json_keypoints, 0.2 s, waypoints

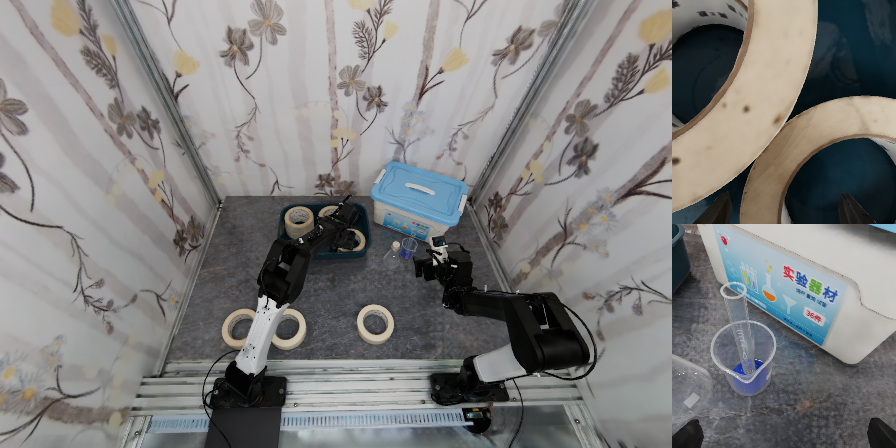R 384 -264 97, 88 12 -46, 17 -98 8, 95. L 499 37 38, 46 -8 -88, -21 -98 -2, 62. Camera -125 72 903, 63 -2 -77, -2 -100 0
{"right": {"points": [278.9, -277.6, 152.9, 374.6, -207.2, 92.9, 394.1, -320.2, 101.7]}, "left": {"points": [443.7, 47.4, 143.9, 490.1, -2.7, 37.0, 507.4, 77.5, 38.5]}}

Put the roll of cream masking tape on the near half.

{"right": {"points": [278.9, -277.6, 153.0, 374.6, -207.1, 93.1, 394.2, -320.1, 101.8]}, "left": {"points": [448.0, 52.1, 143.7, 500.0, 20.6, 38.1, 508.5, 61.6, 38.4]}}
